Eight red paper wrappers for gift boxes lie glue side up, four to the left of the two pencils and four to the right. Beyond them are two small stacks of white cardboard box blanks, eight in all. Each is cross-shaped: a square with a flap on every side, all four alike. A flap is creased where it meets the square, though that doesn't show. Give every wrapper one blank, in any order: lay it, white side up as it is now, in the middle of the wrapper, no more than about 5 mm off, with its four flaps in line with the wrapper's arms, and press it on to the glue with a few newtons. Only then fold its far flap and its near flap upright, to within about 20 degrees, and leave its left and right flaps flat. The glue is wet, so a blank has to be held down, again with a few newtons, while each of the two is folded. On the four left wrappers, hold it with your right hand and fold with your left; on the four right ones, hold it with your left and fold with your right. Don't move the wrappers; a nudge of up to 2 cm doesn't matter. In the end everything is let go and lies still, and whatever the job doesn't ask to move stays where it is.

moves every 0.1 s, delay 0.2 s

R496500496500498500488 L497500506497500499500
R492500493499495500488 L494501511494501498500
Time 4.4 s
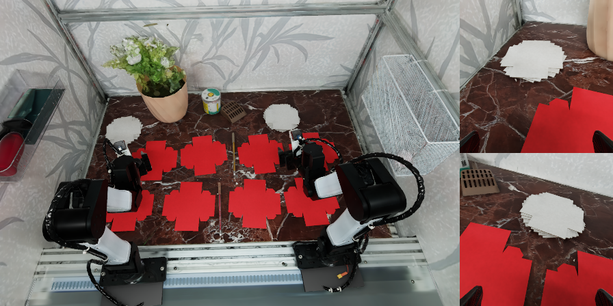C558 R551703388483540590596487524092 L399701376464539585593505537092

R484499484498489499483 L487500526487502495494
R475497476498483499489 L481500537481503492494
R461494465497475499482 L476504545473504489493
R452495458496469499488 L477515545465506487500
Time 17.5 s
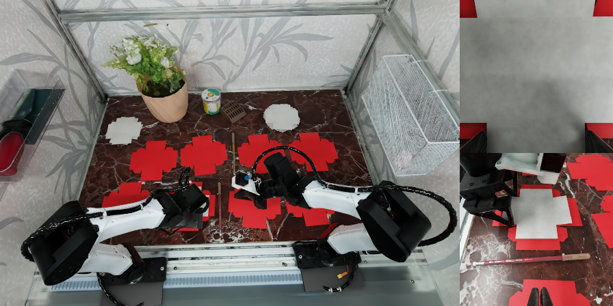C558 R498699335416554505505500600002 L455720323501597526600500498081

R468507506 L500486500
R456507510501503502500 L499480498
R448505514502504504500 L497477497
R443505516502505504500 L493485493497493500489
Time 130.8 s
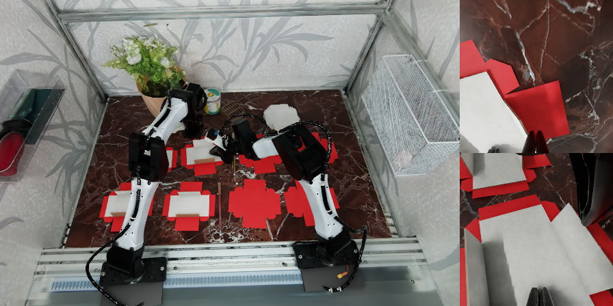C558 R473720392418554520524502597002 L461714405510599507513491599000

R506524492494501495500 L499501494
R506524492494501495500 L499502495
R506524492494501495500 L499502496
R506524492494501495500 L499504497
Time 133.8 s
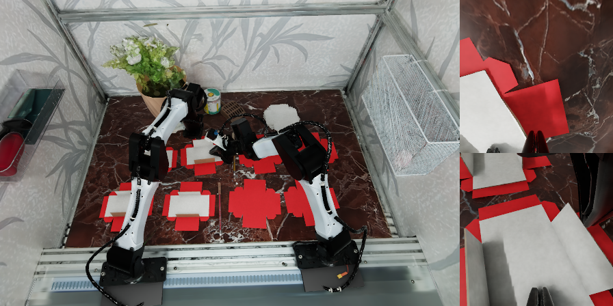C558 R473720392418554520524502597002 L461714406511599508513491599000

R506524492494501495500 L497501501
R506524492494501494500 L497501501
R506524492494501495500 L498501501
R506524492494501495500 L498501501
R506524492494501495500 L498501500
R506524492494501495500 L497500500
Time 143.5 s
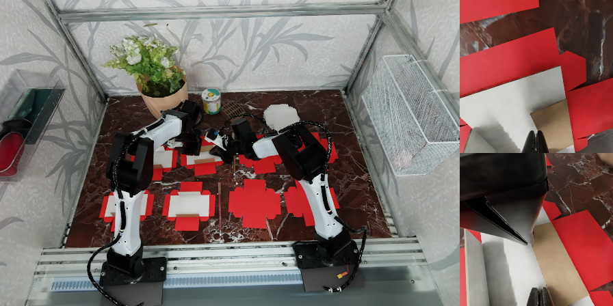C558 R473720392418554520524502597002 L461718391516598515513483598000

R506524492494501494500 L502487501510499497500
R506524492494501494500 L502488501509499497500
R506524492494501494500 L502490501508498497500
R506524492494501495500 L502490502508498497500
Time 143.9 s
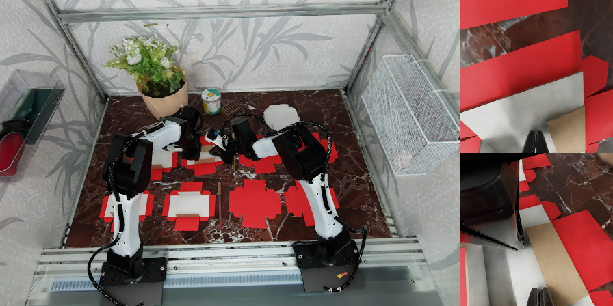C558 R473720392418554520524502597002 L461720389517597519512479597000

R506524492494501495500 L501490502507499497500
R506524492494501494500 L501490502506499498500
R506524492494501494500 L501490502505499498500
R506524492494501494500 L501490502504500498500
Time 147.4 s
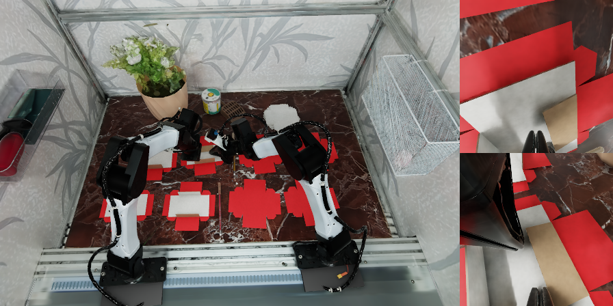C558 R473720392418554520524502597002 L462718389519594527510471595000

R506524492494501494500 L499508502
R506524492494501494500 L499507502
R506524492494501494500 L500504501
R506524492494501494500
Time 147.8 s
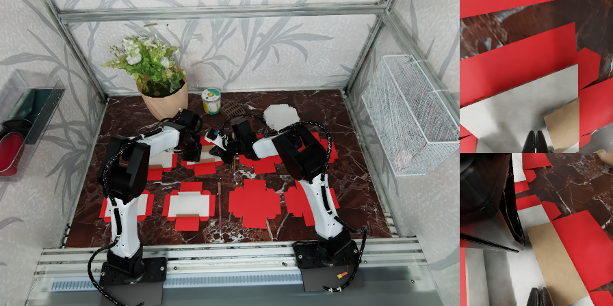C558 R473720392418554520524502597002 L462719389519594527510471595000

R506524492494501494500
R506524492494501494500
R506524492494501494500 L500500503501500500500
R506524492494501494500 L499500506502500500500
R506524492494501494500 L499500507503500501500
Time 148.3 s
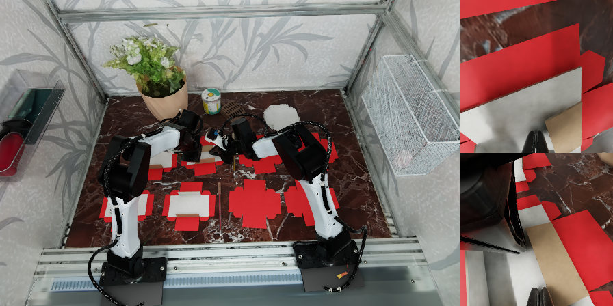C558 R473720392418554520524502597002 L462720389519594527510471595000

R506524492494501494500 L499500510505500501500
R506524492494501494500 L499500508504500501500
R506524492494501494500 L499500506503500501500
R506524492494501494500 L499500506503500501500
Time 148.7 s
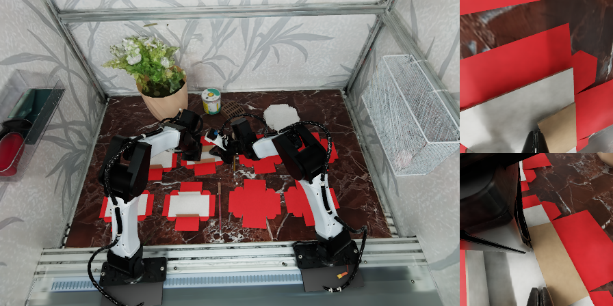C558 R473720392418554520524502597002 L462720390519594529510469595000

R506524492494501494500 L499500506503500501500
R506524492494501494500 L499500506503500501500
R506524492494501494500 L499500506503500501500
R506525492494501494500 L499500505
R506524492494501494500 L499500505
R506524492494501494500 L499498506
R506524492494501494500 L499496506502500501500
R506524492494501494500 L499493507
R506524492494501494500 L499490508502500502500
R506524492494501494500 L498487509502500502500
R506524492494501494500 L498484511502500503500
R506524492494501494500 L498482513504500503500
R506524492494501494500 L498480516505500503500
R506524492494501494500 L498482516506500502500
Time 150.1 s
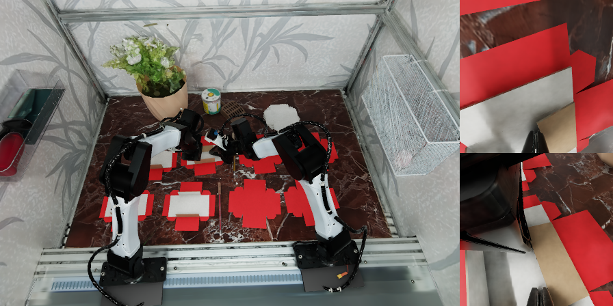C558 R473720392418554520524502597002 L462720391518594528510470595000

R506524492494501494500 L498483515506500501500
R506524492494501494500 L498485514506500501500
R506524492494501494500 L498486515506499501500
R506524492494501494500 L498486515506499500500
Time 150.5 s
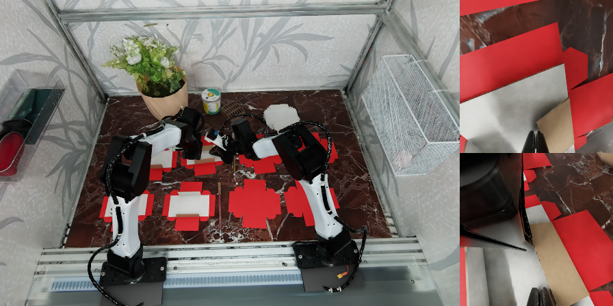C558 R473720392418554520524502597002 L462719391517595527512471595000

R506524492494501494500 L498486515506499500500
R506524492494501494500 L498487514506499500500
R506524492494501494500 L498488513505499500500
R506524492494501494500 L499489513505499500500
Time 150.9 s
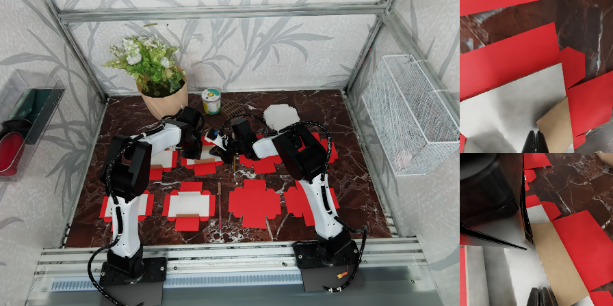C558 R473720392418554520524502597002 L462718391516595527512471595000

R506524492494501494500 L499489513505499500500
R506524492494501494500 L499490512505499500500
R506524492494501494500 L499491512505499500500
R506524492494501494500 L499492512505499500500
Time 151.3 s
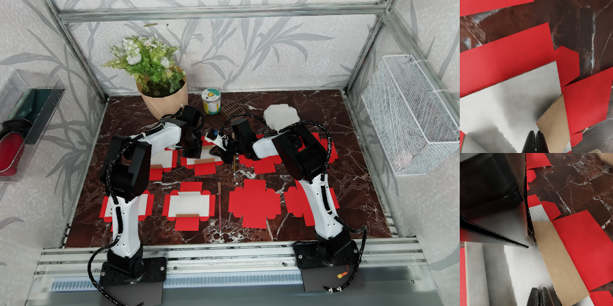C558 R473720392418554520524502597002 L462717392516595527512471595000

R506524492494501494500 L499492511505499500500
R506524492494501494500 L499492511505499500500
R506524492494501494500 L499493511505499499500
R506524492494501494500 L499491511505499500500
R506524492494501494500 L499490510504499500500
R506524492494501494500 L499490511504499500500
R506524492494501494500 L499490511505499500500
R506524492494501494500 L499492509504499499500
R506524492494501494500 L499494508504500499500
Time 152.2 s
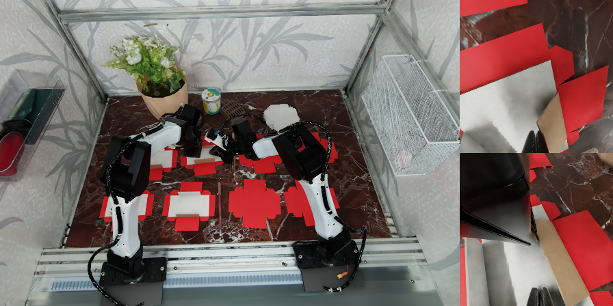C558 R473720392418554520524502597002 L462716392515595528512470595000

R506524492494501494500 L499494508504500499500
R506525492494501494500 L499494508504500499500
R506524492494501494500 L499494508504499499500
R506524492494501494500 L499494508504499499500
R506524492494501494500 L499494508504499499500
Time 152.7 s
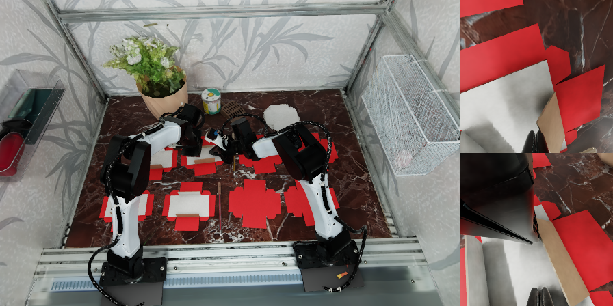C558 R473720392418554520524502597002 L462716393515595528512470595000

R506524492494501494500 L499494508504499499500
R506524492494501494500 L499493509504499499500
R506524492494501494500 L499492510504499499500
R506524492494501494500 L499491511505499500500
R506524492494501494500 L499491512506499500500
R506524492494501494500 L499492512506499500500
R506524492494501494500 L499494510505500499500
R506524492494501494500 L499495507504500499500
R506524492494501494500 L499498499
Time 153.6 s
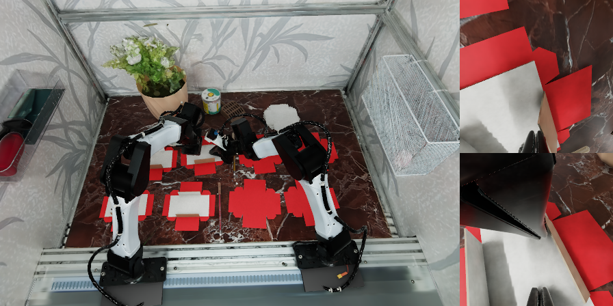C558 R473720392418554520524502597002 L462714395514593533512465593000

R506524492494501494500 L500500494497501499500
R506524492494501494500 L500501491496501499500
R506524492494501494500 L500501491496501499500
R506524492494501494500 L501501491496501499500
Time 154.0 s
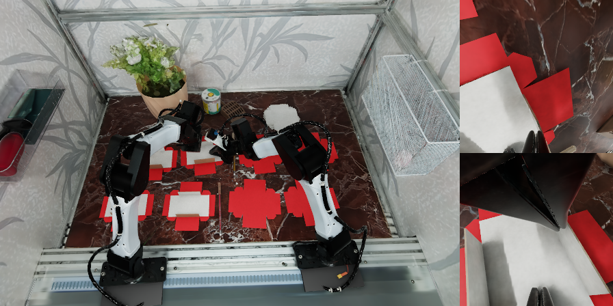C558 R473720392418554520524502597002 L461713398514592538511461591000

R506524492494501494500 L501501492497501499500
R506524492494501494500 L502500494
R506524492494501494500 L502499496
R506524492494501494500 L501499498
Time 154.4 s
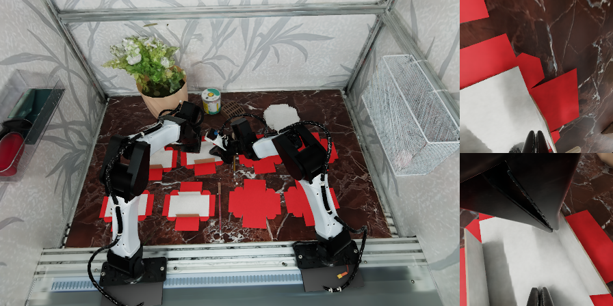C558 R473720392418554520524502597002 L461714397514593535512463592000

R506524492494501494500 L501498499
R506524492494501494500
R506524492494501494500
R506524492494501494500
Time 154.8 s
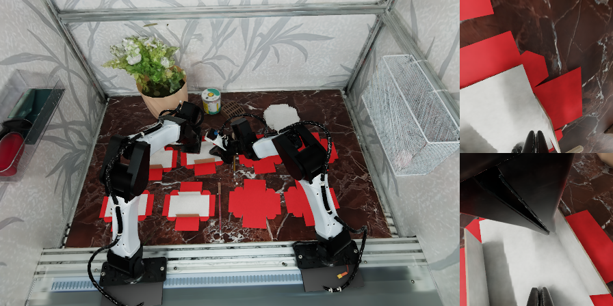C558 R473720392418554520524502597002 L461714396515593534512464593000

R506524492494501494500
R506524492494501494500
R506524492494501494500
R506524492494501494500
R506524492494501494500
R506524492494501494500
R506524492494501494500
R506524492494501494500
R506524492494501494500
R506524492494501494500
R506524492494501494500
R501507497499500499500 L497492499
R496490502503499503500 L496483498
R496468505506498506500 L495476497
R495447508510498509500 L494472498
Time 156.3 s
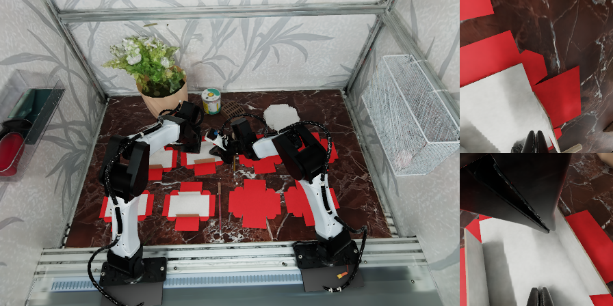C558 R473720392418554520524501597002 L461713396515593534512464593000

R499432505510498511500 L495477500
R502419502510497512500 L496483502501501500500
R510418503508500511500 L497491500502503500500
R517426504505502509500 L499494499503505501500
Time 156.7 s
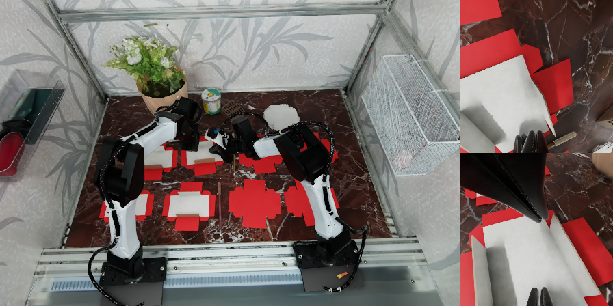C558 R473714392417552521524499597002 L460706394515593534512464592000

R527450507499508504500 L500496496505508501500
R534468511494513500500 L501497494506510502500
R545482518489521497514 L503498493508512502500
R554488524487527494514 L505496495510513502500
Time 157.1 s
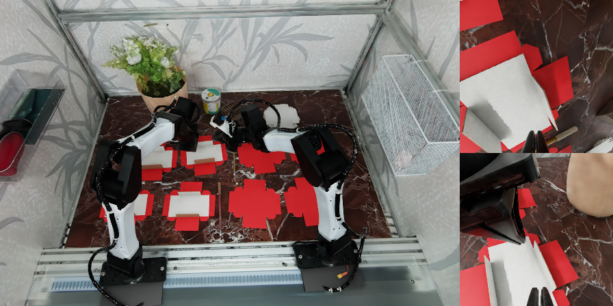C558 R479697395415546527529496596002 L459705393515592535517462591000

R564489529485532493523 L506495494512516503500
R570489533485536491516 L508494493514518503500
R575489535484538490524 L510493492516521503514
R577488538484540490516 L511493491517522504505
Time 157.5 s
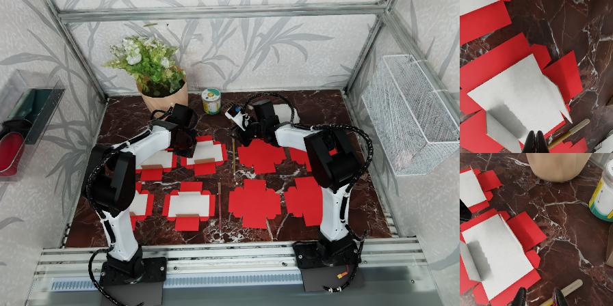C558 R496699402429558539552506585026 L458705388517590539529458586000

R577488538485540490523 L512491491519524504500
R577495537485540489516 L513491490520526504500
R573508532483538489524 L514490489521529504505
R570521528482537489516 L514489488523531505505
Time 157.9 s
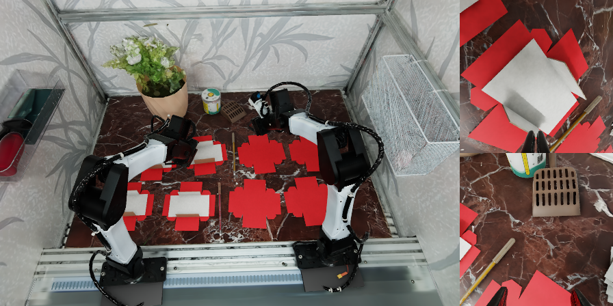C558 R520699414455573552581510558056 L459705381521586546547450572001

R563526521483533490508 L516488486524533505505
R557523517485530491500 L517487484526535505500
R544516514490524493500 L518486482527537506500
R533511512494519495500 L519486481529539506500
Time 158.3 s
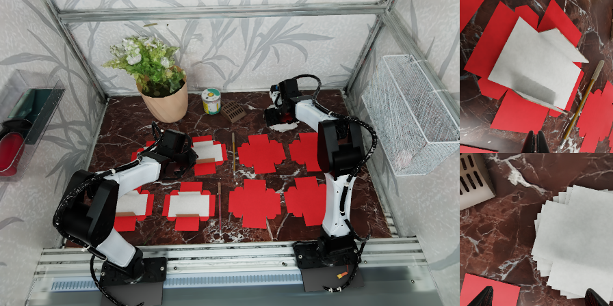C558 R540707423482586548597506525075 L461705372531579552568443547001

R519505507497512497500 L520485478530541507500
R510501506500508499500 L521484476531543507500
R505494507502505500500 L522483472533546507500
R503490508503504500500 L522483469535548507500
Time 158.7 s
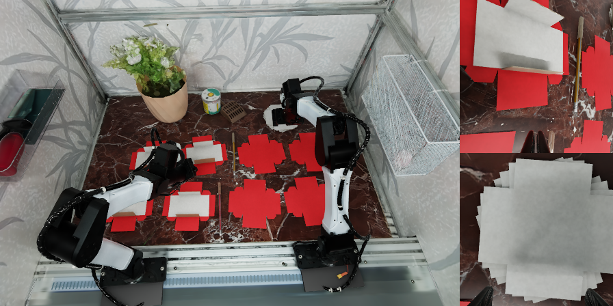C558 R550714425495591541600502509075 L463704362545571554582443507001

R503490508503503500500 L522483463537553508500
R502490508503503500500 L522484458539556509500
R502490509504503501500 L521484455541558509505
R502489509504502501500 L520486451541560510505
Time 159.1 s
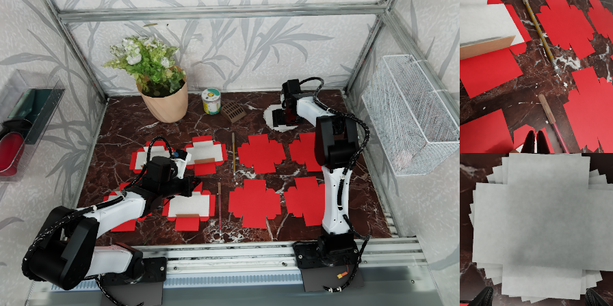C558 R550715425496591541600501508075 L467702350563561547577455455001

R501490508504502500500 L517490454535553509500
R501492507503501500500 L514494459529546508500
R501494504 L511498471519533505500
R500496503 L508499481512522502500
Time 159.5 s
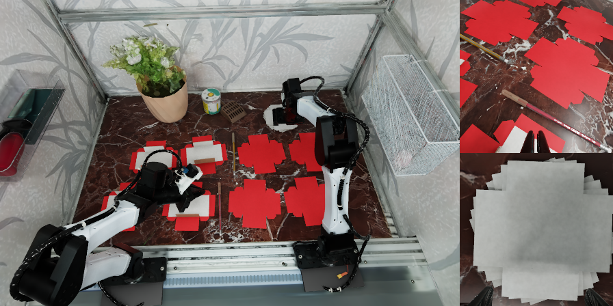C558 R550713426496591542600501506075 L472698338578555531544487411002

R500498501 L507496491506513500500
L506494496504508498500
L506493498502506498500
L507492500502505497500
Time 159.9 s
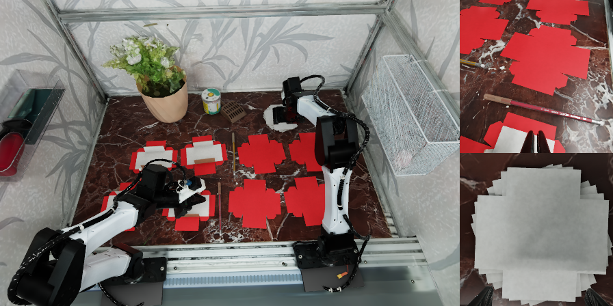C558 R551712427497590543600501506075 L472700332580556521526499404002

L507492501502504497500
L506492502501503497500
L504494502501502498500
L503498502
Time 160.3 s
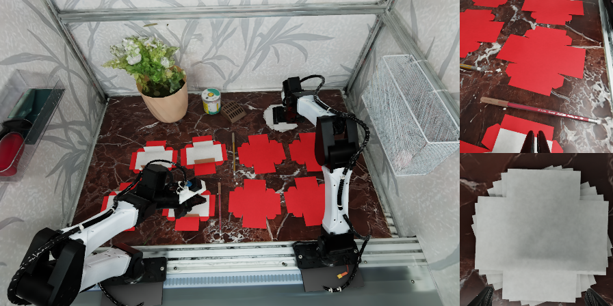C558 R551712427497590543600501506075 L473699331581555519523500403002

hold
hold
hold
hold
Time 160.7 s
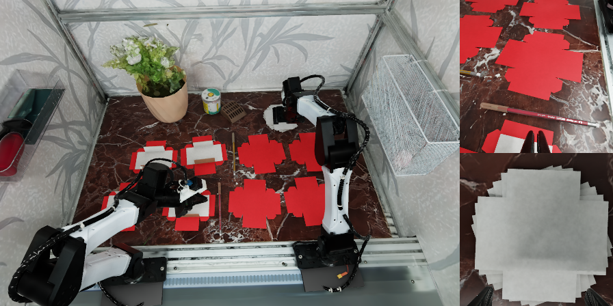C558 R551712427497590543600501506075 L474698331582554518522500402002

hold
hold
hold
R500502499500500500510
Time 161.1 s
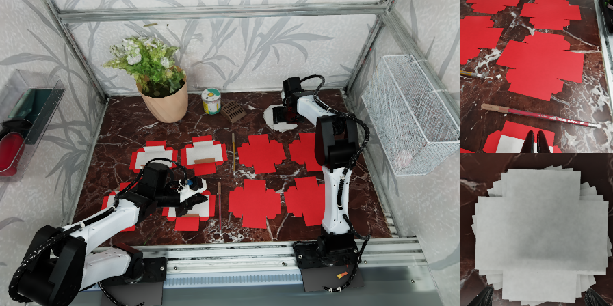C558 R551712427497590543600501506075 L474698332582554518522501402002

R500505499499500500510
R500512498497500500505
R500518496496500500500
R501522495495500499500
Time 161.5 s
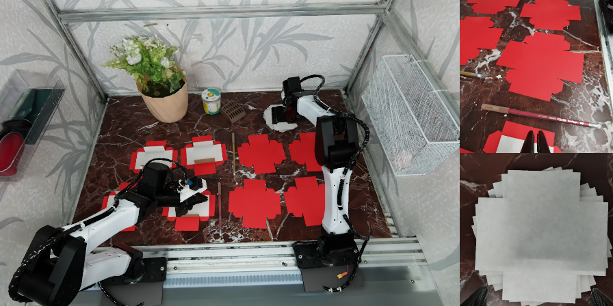C558 R551712427497590544600501506084 L474698332582554518521501402002

R501527494494500499500
R501527494494500499500
R501524495495500499500
R501519495496500500500
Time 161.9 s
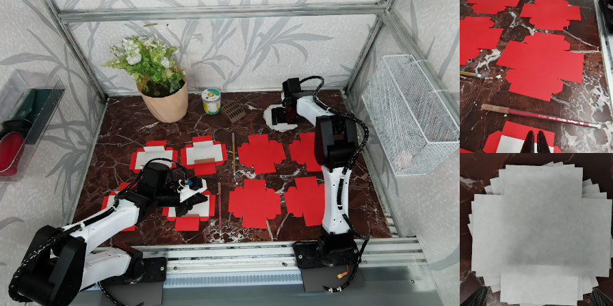C558 R551714427497591542600501506084 L474698332582554518521501402002

R501517496496500500500
R501516496496500500500
R500516495496500500500
R499515495496500500500
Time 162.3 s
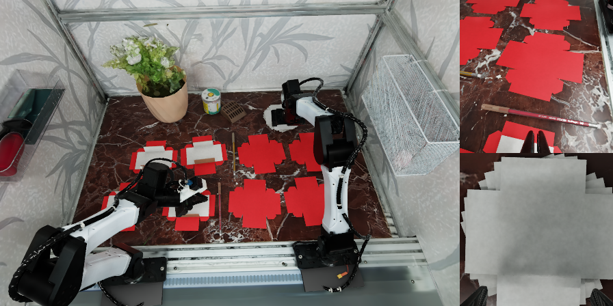C558 R551716426497591541600501505084 L474698332582554518521501402002

R499514495496500500500
R499514495496500500500
R499513496497500500500
R499508496
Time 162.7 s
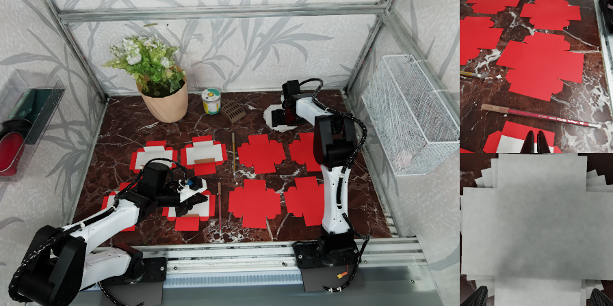C558 R551718426497592540600501505084 L474698332582554518521501402002

R499503498
R499501498
R499501498
R499501498
